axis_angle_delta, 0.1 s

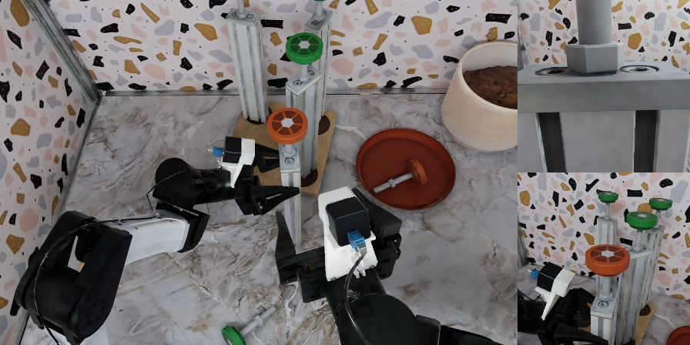R 215 -34 405, 94 32 -11, 32 -95 2, 86. L 359 6 248, 8 -98 16, -100 -8 1, 61. Camera 0 -10 853, 51 10 -85, 6 -100 -8

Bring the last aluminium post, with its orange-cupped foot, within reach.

right position: 0.0 0.0 0.0; rotation: 0.89 -0.15 0.43 0.1; gripper: 8.8
left position: -0.6 0.1 -0.1; rotation: 0.49 -0.85 -0.21 0.8; gripper: 2.0
